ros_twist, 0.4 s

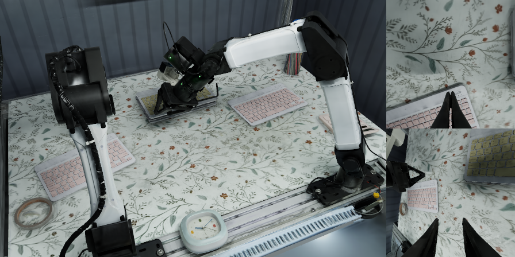R 357 80 113, 35 50 -79, 19 -87 -46, 40. L 446 256 55, 31 -3 -95, -10 -99 0, 0. Camera -378 298 712, 69 -29 -66, -38 -92 0

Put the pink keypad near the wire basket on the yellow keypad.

right_twist: {linear: {x: 0.000, y: -0.001, z: -0.001}, angular: {x: -0.01, y: -0.01, z: -0.01}}
right_gripper: {position: 0.040}
left_twist: {linear: {x: 0.000, y: 0.002, z: -0.003}, angular: {x: 0.01, y: 0.01, z: 0.00}}
left_gripper: {position: 0.000}
